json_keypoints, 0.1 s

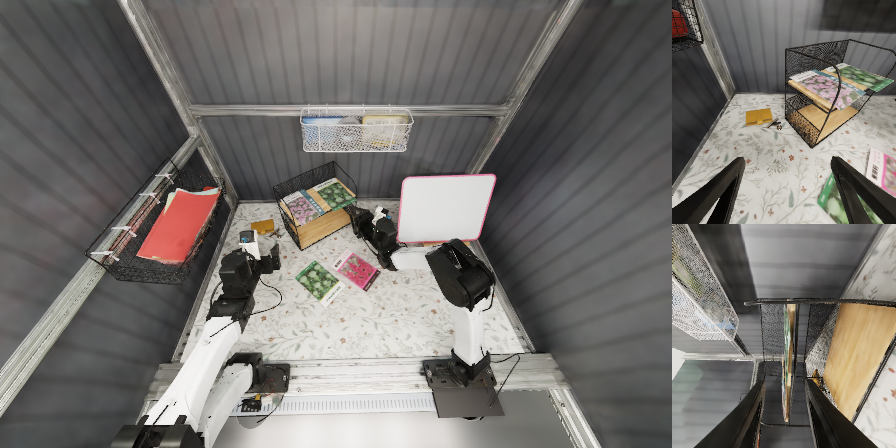R 510 -10 177, 85 53 -2, -1 -2 -100, 40. L 338 299 203, 94 -1 -33, -1 -100 2, 87. Camera -50 62 797, 63 -1 -78, -2 -100 -1
{"right": {"points": [407.9, -73.4, 179.4, 510.0, -9.2, 206.9, 509.1, -10.4, 146.4]}, "left": {"points": [224.8, 300.4, 243.0, 337.7, 244.9, 204.7, 338.5, 352.3, 202.0]}}

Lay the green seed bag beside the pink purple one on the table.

{"right": {"points": [409.4, -73.6, 176.6, 511.6, -8.9, 202.4, 510.1, -10.4, 142.4]}, "left": {"points": [224.7, 300.4, 243.1, 337.5, 244.8, 204.7, 338.4, 352.2, 202.1]}}
